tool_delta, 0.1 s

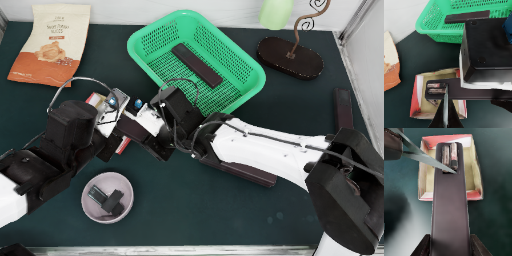R -73 647 314, -57 76 31, 49 0 87, 47. L -153 574 316, 21 60 77, 82 32 -47, 4. Camera 728, 4 88 47, 100 -5 0

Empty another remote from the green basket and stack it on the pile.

R499502501500499499453 L499498500501497500496
